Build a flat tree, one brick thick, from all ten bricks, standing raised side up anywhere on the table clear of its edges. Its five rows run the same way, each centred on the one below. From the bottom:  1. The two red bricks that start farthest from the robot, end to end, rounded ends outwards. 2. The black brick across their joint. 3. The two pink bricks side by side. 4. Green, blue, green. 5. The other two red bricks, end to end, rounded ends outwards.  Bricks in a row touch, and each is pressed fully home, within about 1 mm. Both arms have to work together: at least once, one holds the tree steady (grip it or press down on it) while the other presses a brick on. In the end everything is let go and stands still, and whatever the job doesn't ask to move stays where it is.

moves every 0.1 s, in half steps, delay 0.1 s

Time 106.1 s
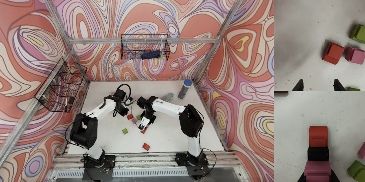C550 R516707338492599485416501554031 L473701361519596520574500432044

hold
R503498505
R506492510
R506492510
R504492507
R501498502
R500502500
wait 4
R500506500
R500510500
R502514500
R503518503500498498490
R504518501
R502518500
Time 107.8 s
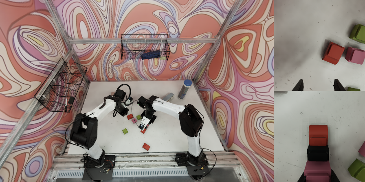C550 R517707339491598485416501555031 L473701361519596520574500432044

R502512500
R502512500
R502512500
R502512500
R502512500
R502510500
R502510500
R504510501
R504510501
R502510500
R502510500
R502504500
R502498500
R502498500500500498525
R502498500500500498525
R502498500500500498522
R499492498
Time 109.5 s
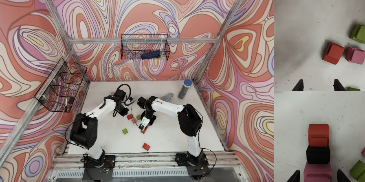C550 R517709340493599485416503554054 L473701361519596520574500432044

R499486498
R499486498
R498468500
R498448500
R500414502505506505500
R503386505506512508500
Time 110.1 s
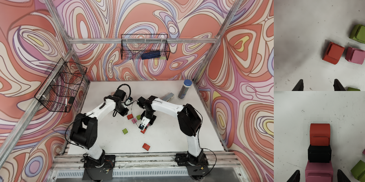C550 R517709339494599484416504554054 L473701361519596520574500432044

R530400511507542506500
R553422521505572503500
R579462531500602498500
R590490537497620495500
R586502543499628496500 L512502491500506500500
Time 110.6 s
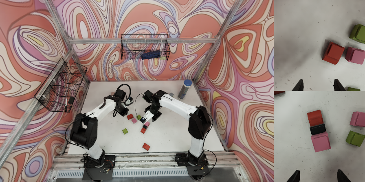C550 R525695343488599490439500579054 L473701361519596520574500432044

R579500549503632497500 L526502484500512500500
R576494555506634499500 L555506466500522500500
R575492557508634500500 L580512449500530500500
R577494557509636498500 L585516444500534500500
R577496557509636498500 L578522446500530500500
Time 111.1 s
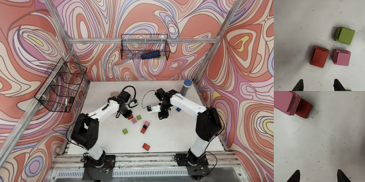C550 R543698351490599497515504599054 L482701356521596518565500424044

R579500558505636497500 L549526464500520500500
R581504556503636497500 L528532478500512500500
R583508557500636498500 L509534488
R582516554497636497500 L501534494
R582518554497636497500 L499528496
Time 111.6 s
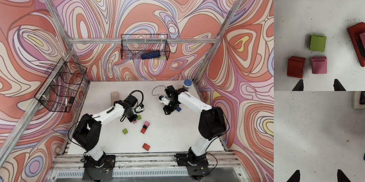C550 R558699359495600503578503562054 L491703350524596516555500417044

R581512558497636497500 L499524498
R580502560501634496500 L497524495
R580498560501634496500 L495524495
R576500553501624496500 L496524493495500503500
R571502546499616498500 L496524493495502503500
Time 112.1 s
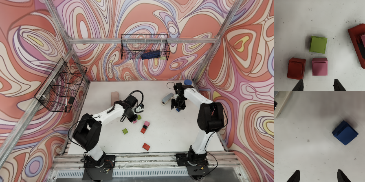C550 R575703369498600500599502484054 L492703351525595517555501417044

R559502536499598498500 L496520493495502503500
R550502532499584498500 L497512495
R531506524500558498500
R519512517500538498500
R509512512502520499500
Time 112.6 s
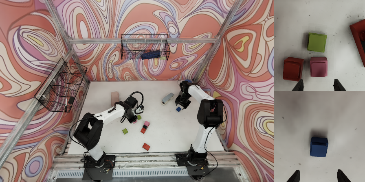C550 R587705375498600498573500432054 L491706350523596515555500416044

R505512514503512497500
R505508514505508497500
R506508512505506497500
R504506509
R504506507
